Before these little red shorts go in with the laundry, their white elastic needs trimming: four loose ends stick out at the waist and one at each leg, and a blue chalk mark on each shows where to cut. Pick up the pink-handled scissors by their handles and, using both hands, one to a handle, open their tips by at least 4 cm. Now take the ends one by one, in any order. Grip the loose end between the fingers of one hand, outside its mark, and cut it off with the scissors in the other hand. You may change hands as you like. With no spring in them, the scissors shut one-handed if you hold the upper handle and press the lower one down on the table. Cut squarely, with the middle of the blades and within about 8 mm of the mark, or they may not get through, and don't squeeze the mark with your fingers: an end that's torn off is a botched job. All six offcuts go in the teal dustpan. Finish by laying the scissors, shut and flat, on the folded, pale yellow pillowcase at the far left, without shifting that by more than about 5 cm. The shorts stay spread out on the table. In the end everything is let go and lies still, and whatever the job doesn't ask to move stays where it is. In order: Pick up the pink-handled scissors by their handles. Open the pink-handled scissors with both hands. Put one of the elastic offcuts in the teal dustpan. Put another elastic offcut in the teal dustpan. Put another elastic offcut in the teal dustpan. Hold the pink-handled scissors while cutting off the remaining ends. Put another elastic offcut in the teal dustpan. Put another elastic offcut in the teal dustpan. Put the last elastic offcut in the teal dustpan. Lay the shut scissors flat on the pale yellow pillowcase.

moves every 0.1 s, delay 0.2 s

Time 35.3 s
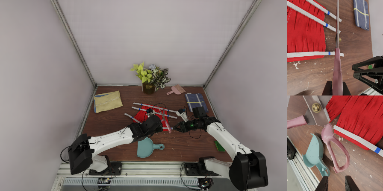C550 R556691336428568515566559547024 L530679336556565551577436496009

R512517501519479499505
R512518501519479499500
R512517501520479499505
R511517502520480499500
R511517501520480500505
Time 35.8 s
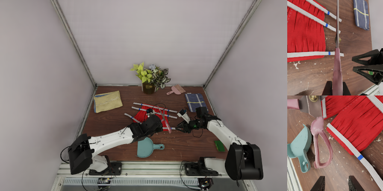C550 R562696339427567515554543572032 L530679336556565551577437496009

R511517501519480500500
R511517501519480500505
R511516501519479500500
R510515502520479501505
R511513503520480501500
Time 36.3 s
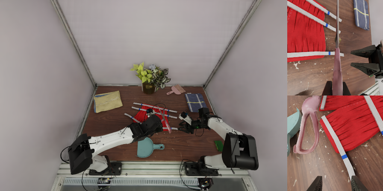C550 R567703342426565515537521591039 L530679336556565551577437496009

R507513502516484501500
R503513501511489502500
R499513499506493502500
R499512497502496502500
R499512495500497503500
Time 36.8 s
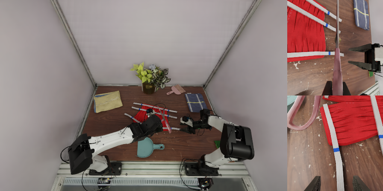C550 R571708345424563515520502598042 L530679336556565551577437496009

R498513492498498503500
R498514491497499503500
R498513491496499503500
R498512492496499503500
R498509492496499503500
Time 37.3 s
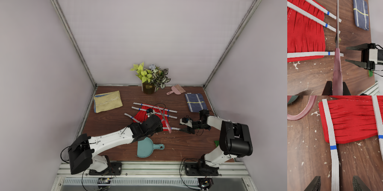C550 R571712346424563515517497598042 L530679336556565551577436496009

R498506491496500503500
R498504490495500503500
R498504490494500504500
R498504490494500504500
R497504490494501504500
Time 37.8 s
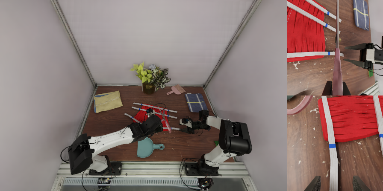C550 R571713346424563516516495599042 L530679336556565551577436496009

R497503490494501503500
R497501491495500502500
R498500495497500501500
R499500497
hold
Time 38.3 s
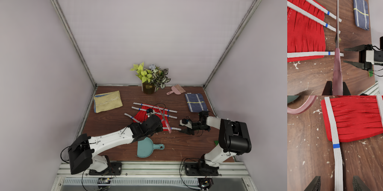C550 R571714344422561513517500599042 L530679336556565551577437496009

hold
hold
hold
R501503501500499500500
R501506502500497500500
R502507503500497500500
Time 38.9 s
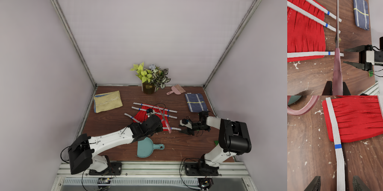C550 R570714344422561513517501599042 L530679336556565551577437496009

R503506506501496499500
R504504509503496499500
R504504510504496499500
R503505508503496499500
R503506507503496499500
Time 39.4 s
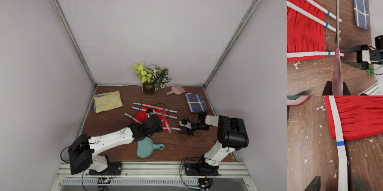C550 R571718344421561508513504599042 L530679336556565551577437496009

R503504507503497498500
R503505506503498498500
R503506505503498498500
R503506505503498498500
R503508506503499498500
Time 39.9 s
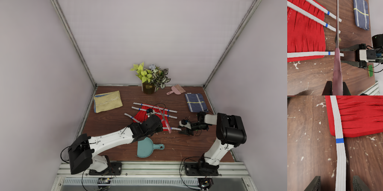C550 R571720344421561506510505599042 L530679336556565551577437496009

R503508508504499498500
R503508508504499498500
R500500500500500500500
R500500500500500500500
hold
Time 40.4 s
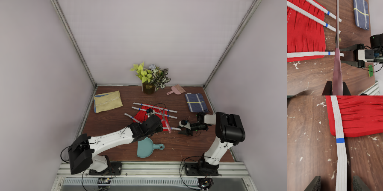C550 R570721344419559505510505599042 L530679336556565551577437496009

hold
R504500502502504497488
R508500504504508494488
R508500505504507494472
R508500508504505494478
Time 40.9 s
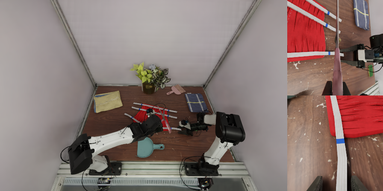C550 R570721343419558507512505599031 L530679336556565551577437496009

R507500511504503495489
R506500508503502495500
R506500508504501495500
R506500508504501495500
R506499507504501494500 L506506487499501503492
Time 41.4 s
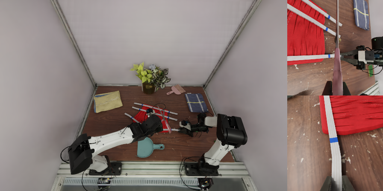C550 R571721343420560510516505599012 L530679336556565551577437496009

R505497506503501493500 L512511475498501506492
R503496503502500493500 L516516465497501508492
R501494501500500492500 L515518463496500510492
R500492499499500490500 L511519467497498511492
R499490498498499488500 L508518470497497511492
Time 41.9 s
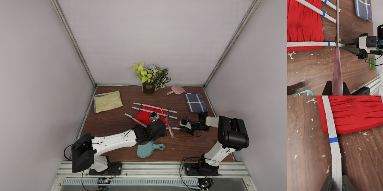C550 R573719346425565515518499598012 L537682325556570545580440494009

R499489497497500487500 L508519469498497511492
R499489496496500488500 L507520469498497512492
R499489497496500488500 L507520469498497512492
R499486497495500486500 L507524472498496512492
R498484497495501484500 L507527475499496512492
